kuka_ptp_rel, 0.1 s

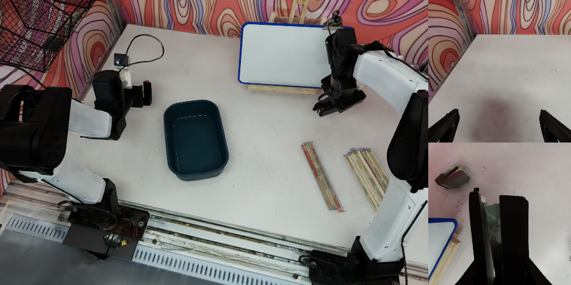R joints 16 114 91 -50 22 68, 443 -242 99, 36 -28 -89, -80 -59 -14, 46. L joints 7 86 22 42 -4 4, 379 369 92, 90 20 -39, 19 -98 -8, 91. Camera -126 -4 716, 49 12 -86, 22 -98 0

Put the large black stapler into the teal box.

R: PTP_REL {A1 1.02, A2 -0.52, A3 -0.70, A4 0.15, A5 -0.12, A6 -0.41}
R: GRIP(1.5)
